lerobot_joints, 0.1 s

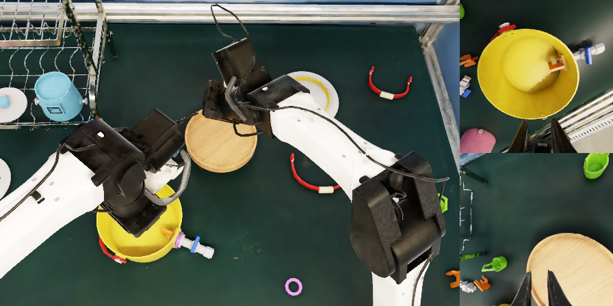R joints 32 118 96 -31 -4 38, 454 -16 127, 47 36 -80, 1 -91 -41, 18. L joints -41 93 81 -77 -1 3, 220 120 159, 3 1 -100, -69 -72 -3, 25. Camera -4 4 866, 43 -6 -90, -3 -100 5
{"right_j1.pos": 32.1, "right_j2.pos": 118.4, "right_j3.pos": 95.6, "right_j4.pos": -30.9, "right_j5.pos": -3.7, "right_j6.pos": 38.0, "right_grip.pos": 19, "left_j1.pos": -40.9, "left_j2.pos": 92.7, "left_j3.pos": 80.8, "left_j4.pos": -77.3, "left_j5.pos": -1.3, "left_j6.pos": 3.0, "left_grip.pos": 26}

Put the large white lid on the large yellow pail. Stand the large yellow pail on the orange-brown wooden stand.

{"right_j1.pos": 28.8, "right_j2.pos": 123.8, "right_j3.pos": 102.6, "right_j4.pos": -38.3, "right_j5.pos": -1.7, "right_j6.pos": 29.6, "right_grip.pos": 19, "left_j1.pos": -49.3, "left_j2.pos": 92.9, "left_j3.pos": 78.6, "left_j4.pos": -75.8, "left_j5.pos": -4.0, "left_j6.pos": -0.4, "left_grip.pos": 27}
